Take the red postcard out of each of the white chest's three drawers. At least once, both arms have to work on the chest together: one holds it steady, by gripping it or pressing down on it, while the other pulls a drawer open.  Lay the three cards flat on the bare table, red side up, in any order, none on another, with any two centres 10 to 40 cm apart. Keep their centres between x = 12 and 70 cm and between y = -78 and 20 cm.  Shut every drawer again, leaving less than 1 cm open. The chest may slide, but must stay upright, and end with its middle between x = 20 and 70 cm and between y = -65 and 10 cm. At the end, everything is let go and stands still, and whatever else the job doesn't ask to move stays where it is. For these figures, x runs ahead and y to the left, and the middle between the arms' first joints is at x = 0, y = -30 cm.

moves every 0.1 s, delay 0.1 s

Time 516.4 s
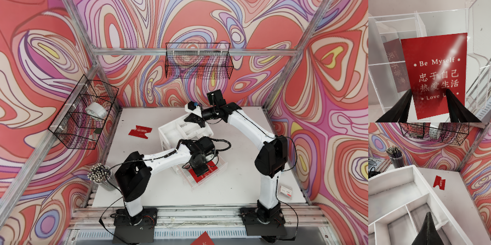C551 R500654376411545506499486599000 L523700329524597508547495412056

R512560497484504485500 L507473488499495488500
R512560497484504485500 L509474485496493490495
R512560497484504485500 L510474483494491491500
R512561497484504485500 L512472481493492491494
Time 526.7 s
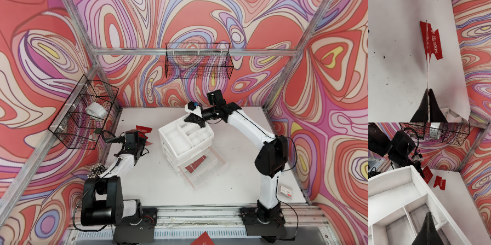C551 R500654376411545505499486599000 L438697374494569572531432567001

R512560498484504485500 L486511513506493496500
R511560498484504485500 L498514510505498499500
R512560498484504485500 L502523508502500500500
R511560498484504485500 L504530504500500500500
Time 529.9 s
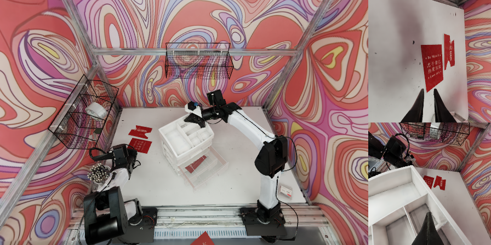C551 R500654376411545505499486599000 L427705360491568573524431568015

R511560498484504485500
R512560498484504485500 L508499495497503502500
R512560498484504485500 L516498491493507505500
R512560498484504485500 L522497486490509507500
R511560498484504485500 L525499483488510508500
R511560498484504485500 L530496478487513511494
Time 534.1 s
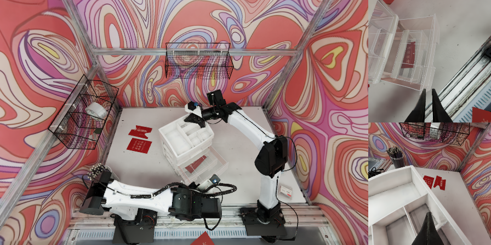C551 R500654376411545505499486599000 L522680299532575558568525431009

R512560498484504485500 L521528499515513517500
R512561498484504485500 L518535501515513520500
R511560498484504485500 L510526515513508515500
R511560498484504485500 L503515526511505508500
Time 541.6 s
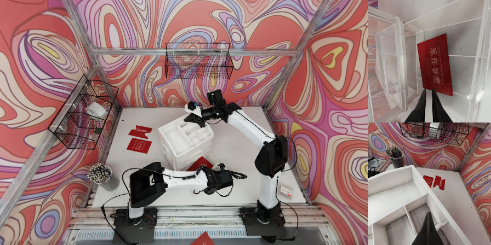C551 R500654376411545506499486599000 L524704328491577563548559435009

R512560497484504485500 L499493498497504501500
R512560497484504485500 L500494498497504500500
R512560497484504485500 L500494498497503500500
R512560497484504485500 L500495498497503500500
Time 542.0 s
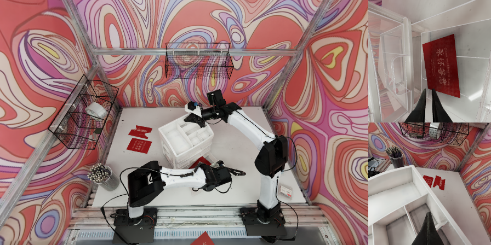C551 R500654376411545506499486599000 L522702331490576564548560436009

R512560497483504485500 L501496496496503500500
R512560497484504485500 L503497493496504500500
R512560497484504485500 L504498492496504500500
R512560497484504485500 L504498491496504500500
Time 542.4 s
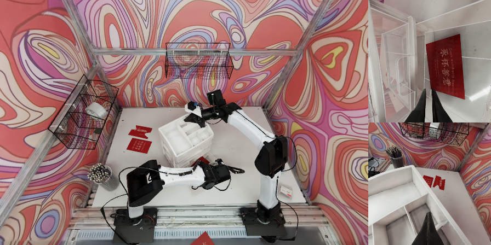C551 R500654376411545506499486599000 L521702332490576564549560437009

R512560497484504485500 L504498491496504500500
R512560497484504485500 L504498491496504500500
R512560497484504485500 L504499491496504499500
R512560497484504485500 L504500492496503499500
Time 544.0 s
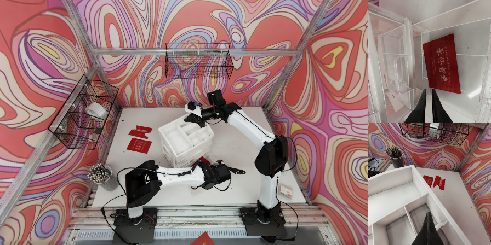C551 R500654376411545506499486599000 L522701330492578561547557433009

R512560497484504485500
R512560497483504485500 L504505500496501497500
R512560497483504485500 L509508500492502493500
R512560497484504485500 L513511499488503489500
R512560497484504485500 L515513499486505487500
R512560498484504485500 L514514501483504485500
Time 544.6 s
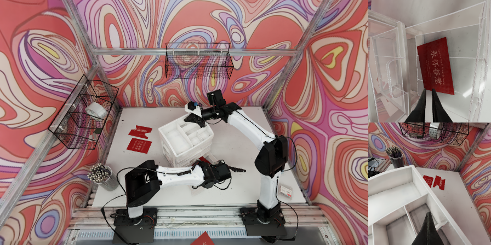C551 R500654376411545506499486599000 L525703329498583556549550429009

R512560497484504485500 L512516502481505484500
R512560497484504485500 L512514502480505482500
R512560497484504485500 L512513502480505481500
R512560497484504485500 L513512501481505480491
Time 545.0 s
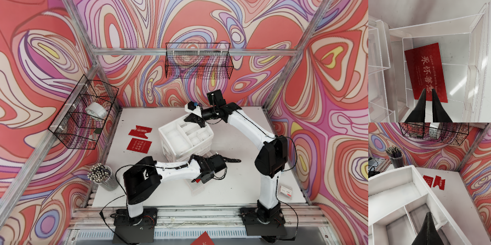C551 R500654376411545506499486599000 L528708331510591540555529421009

R512560497484504485500 L514511502481505479491
R512560497484504485500 L509515504484504482500
R512560497484504485500 L504520506487503485500
R512560497483504485500 L501523504492503491500
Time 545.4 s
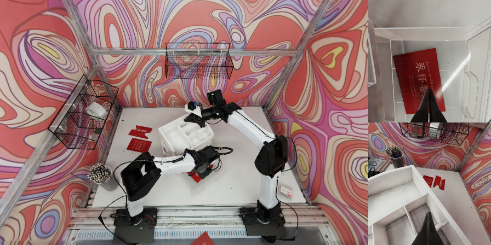C551 R500654376411545506499486599000 L529711334524594524558506419000

R512560497483504485500 L499525501495503495500
R512560497484504485500 L499523497496503498500
R512560497484504485500 L497520494497502499500
R512560498484504485500 L496515492497501499500
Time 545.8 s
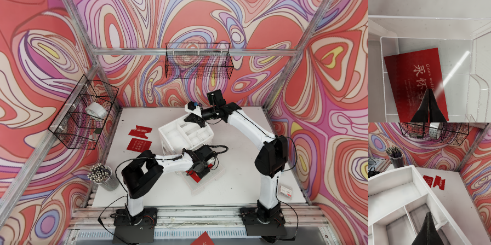C551 R500654376411545506499486599000 L529716334529594520558499419000

R512560497484504485500 L496512490497501498500
R512560497484504485500 L498510487497501498500
R512560497484504485500 L499509483496500498500
R512560497484504485500 L500509480496500499500
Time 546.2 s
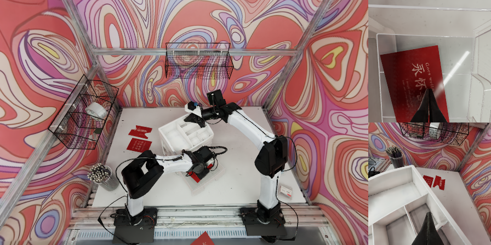C551 R500654376411545506499486599000 L529717334530593520559498419000

R512560497484504485500 L501508476496501500500
R512560497484504485500 L500508476496502501500
R512560497484504485500 L498509478496501501500
R512560497483504485500 L496509481497501502500
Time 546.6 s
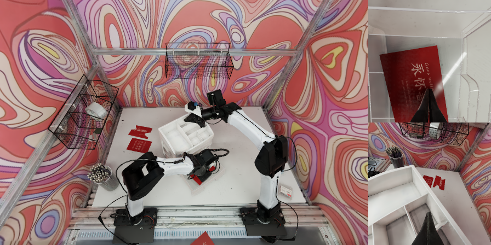C551 R500654376411545506499486599000 L531717330531593519559497419000

R512560497483504485500 L495508482497501502500
R512560497484504485500 L495509482497502502500
R512560497484504485500 L495509482497502502500
R512560497484504485500 L494509484497502502500
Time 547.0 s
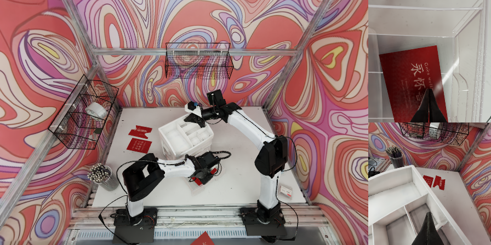C551 R500654376411545506499486599000 L533717327532593519558497419000

R512560497484504485500 L493509487497502502500
R512560497484504485500 L492509488496502502500
R512560497484504485500 L491509489496501502500
R512560497484504485500 L491509489496501502500
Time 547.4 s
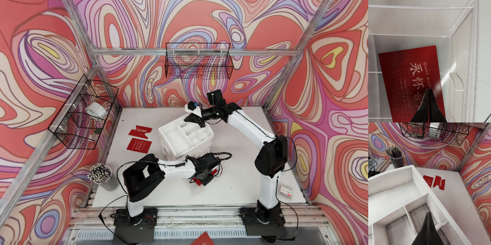C551 R500654376411545506499486599000 L534717326532593519558497419000

R512560497484504485500 L491509489496501502500
R512560497484504485500 L491508490496502502500
R512560497484504485500 L492508490496502503500
R512560497483504485500 L493508491496502503500
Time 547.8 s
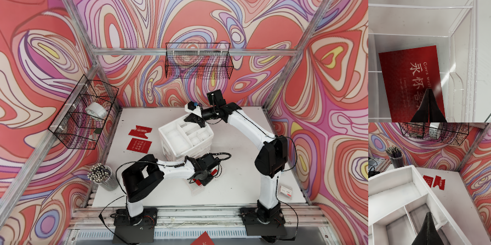C551 R500654376411545506499486599000 L533717326533592520558497419000

R512560497483504485500 L493507492497501503500
R512560497484504485500 L493507492497501503500
R512560497484504485500 L493502494497501506500
R512560498484504485500 L492496496497501508500
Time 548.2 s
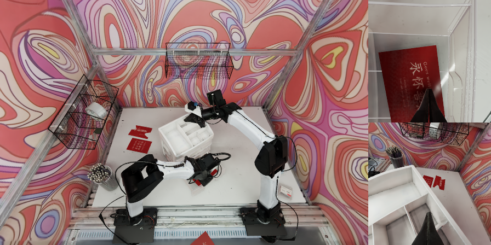C551 R500654376411545506499486599000 L533717325533592520558496419000

R512560497484504485500 L491488500499501510500
R512560497484504485500 L492480507502500510500
R512560497484504485500 L495478518510499510500
R512560497484504485500 L499475528519500509500
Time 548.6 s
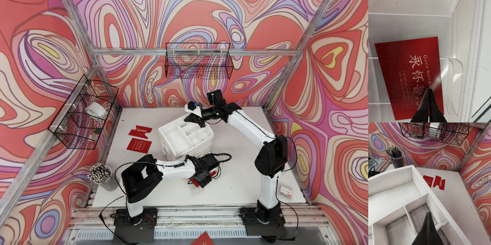C551 R500654376411545506499486599000 L529716322523596514558498418000

R512560497484504485500 L501477534524500509500
R512560497484504485500 L502477536526500510500
R512560497484504485500 L505479541529500507500
R512560497483504485500 L507482544530501506500
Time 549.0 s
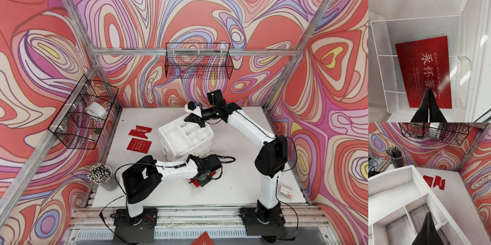C551 R500654376411545506499486599000 L526713325512595527555516418000

R512560497483504485500 L506487544531501506500
R512560497484504485500 L505489544531501505500
R512560497484504485500 L504493540530501505500
R512560497484504485500 L504495537528502505500
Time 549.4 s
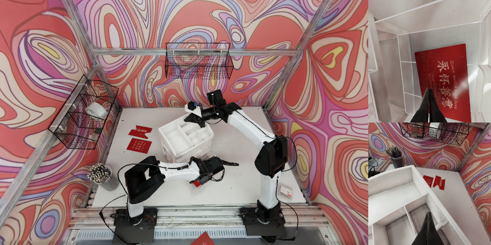C551 R500654376411545506499486599000 L525713333506588546550537422000

R512560497484504485500 L503498537521501502500
R512560497484504485500 L501501537514500498500
R512560497484504485500 L501501534511499496500
R512560497484504485500 L501501532510497496500
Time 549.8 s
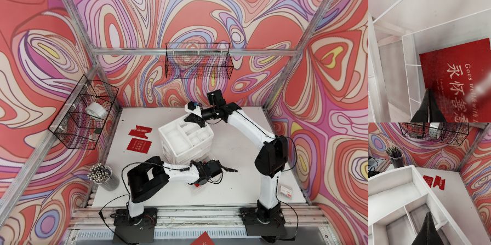C551 R500654376411545506499486599000 L523717337503583556544549425000

R512560497484504485500 L505503525509497496500
R512560497484504485500 L507508519507497497500
R512560497483504485500 L505512513505497498500
R512560497483504485500 L504516508502498498500
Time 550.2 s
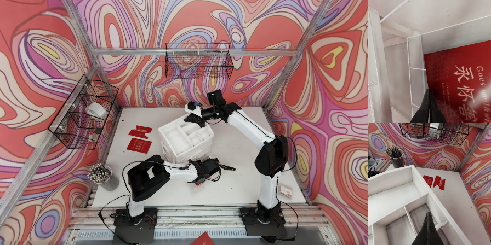C551 R500654376411545506499486599000 L522718341503580560546552428000

R512560497484504485500 L507516499495499495500
R512560498484504485500 L510517492488499493500
R512560498484504485500 L512516488485499490500
R512560497484504485500 L514515485481500489500
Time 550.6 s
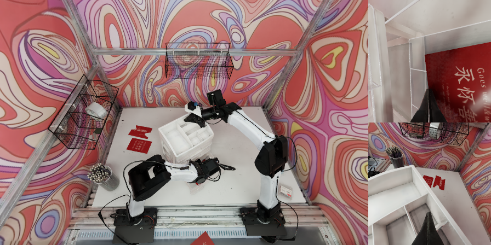C551 R500654376411545506499486599000 L522718342503579561548553430000

R512560497484504485500 L514511486482501489500
R512560497484504485500 L512508487483502492500
R512560497484504485500 L505504491485502495500
R512560497484504485500 L499500494485502497500
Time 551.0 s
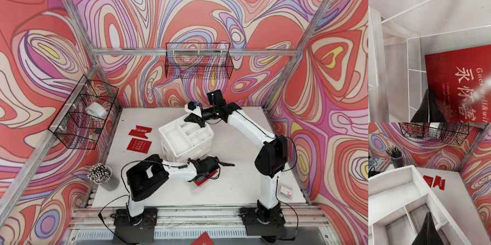C551 R500654376411545506499486599000 L524718340508584554552543426000

R512560497484504485500 L493497488481500500514
R512560497484504485500 L489493482477499504507
R512560497484504485500 L489493480477498506514
R512560497483504485500 L492494481478497506508
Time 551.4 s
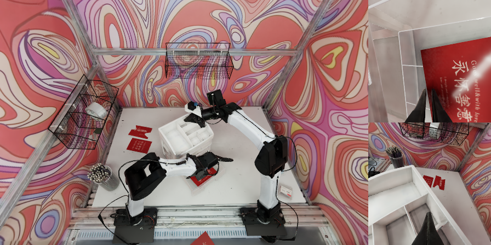C551 R500654376411545506499486599000 L522717336507592538551529419009

R512560497484504485500 L497493488482496505520
R512560497484504485500 L500494493485495504514
R512560497484504485500 L505495493484496503539
R512560497484504485500 L509495493484497502532
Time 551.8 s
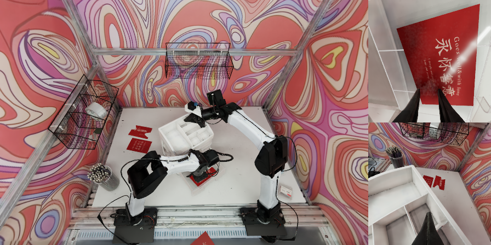C551 R500654376411545506499486599000 L520716328500599516550514415037

R512560497484504485500 L511495496487497501516
R512560497483504485500 L512498501491498499515
R512560497483504485500 L511500505493498498514
R512560497484504485500 L514502506494499497508
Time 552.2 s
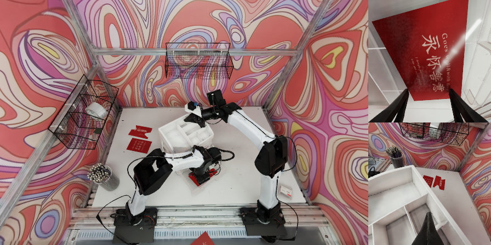C551 R500654376411545506499486599000 L521716325496600502552504415070

R512560497484504485500 L515504506496500496500
R512560498484504485500 L514506508498500495500
R512560497484504485500 L514507509499500494500
R512560497484504485500 L514507510500501494500
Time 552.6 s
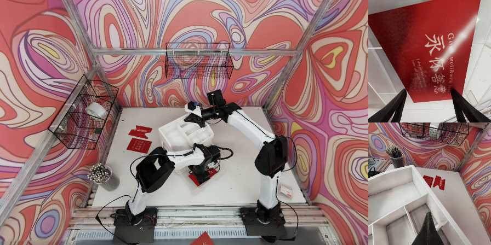C551 R500654376411545506499486599000 L521717325496600497554500416074

R512560498484504485500 L513507509501501495500
R512560497484504485500 L513507509501501495500
R512560497484504485500 L513507508501501495500
R512560497484504485500 L512507509501501495500
R512560497484504485500 L512507509501501495500
R512560497484504485500 L512507509501501495500
R512560497484504485500 L513506508501501496500
R512560497484504485500 L513506507501501496500
R512560497484504485500 L510505505500501495500
R512560497483504485500 L508504503499501494500
R512560497483504485500 L506503501498501494500
R512560497484504485500 L505502499497501494500
R512560497484504485500 L507501497497501494494
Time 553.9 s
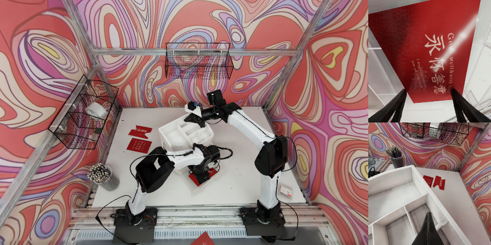C551 R500654376411545506499486599000 L521717325497600496553499416074

R512560498484504485500 L508500495496501494494
R512560497484504485500 L508499495496501494493
R512560497484504485500 L508498495496501495500
R512560497484504485500 L508498495496501495500
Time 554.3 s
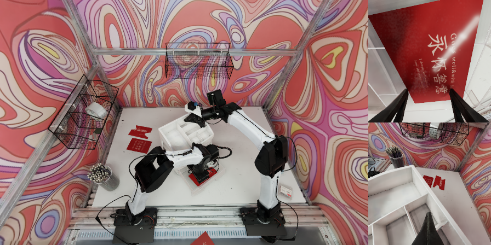C551 R500654376411545506499486599000 L520717326498600496554498416068

R512560497484504485500 L508498494496501495500
R512560497484504485500 L509498494496501495500
R512560497484504485500 L509498494496501495500
R512560497484504485500 L509498494496501495500
R512560497483504485500 L509498494496501495500
R512560497483504485500 L509498494496501495500
R512560497484504485500 L509498494496501495500
R512560498484504485500 L511498494496501495500
R512560497484504485500 L513497494496501495500
R512560497484504485500 L514497493496501494500
R512560497484504485500 L514497493497501494500
R512560497484504485500 L514497493497501494500
R512560497484504485500 L514497493497501494500
R512560497484504485500 L513497493496501495500
R512560497484504485500 L513497492496501495500
R512560497484504485500 L513497492496501495500
R512560497484504485500 L514497493497501494500
R512560497484504485500 L514497493497501494500
R512560497483504485500 L514497493497501494500
R512560497483504485500 L514497493496501495500
R512560497484504485500 L515497495496501495500
R512560497484504485500 L517497498496501495500
R512560498484504485500 L519497501497501494500
R512560497484504485500 L517498504498501495500
